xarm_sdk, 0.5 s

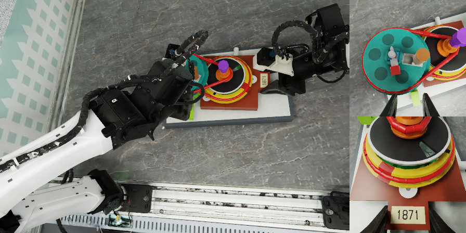R 315 -86 50, 1 73 -68, 100 -1 0, 50. L 248 121 137, 57 -15 -80, -26 -97 0, 31. Camera -1 3 712, 31 21 -93, 7 -98 -20
right.set_servo_cartesian([314.8, -86.0, 49.8, -179.8, -46.9, 89.1])
right.set_gripper_position(457)
left.set_servo_cartesian([248.5, 121.3, 136.9, 179.9, -36.4, -14.9])
left.set_gripper_position(280)

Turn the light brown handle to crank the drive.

right.set_servo_cartesian([314.9, -86.0, 49.8, -179.8, -46.9, 89.1])
right.set_gripper_position(84)
left.set_servo_cartesian([279.6, 105.4, 173.5, 181.4, -45.2, -33.2])
left.set_gripper_position(311)
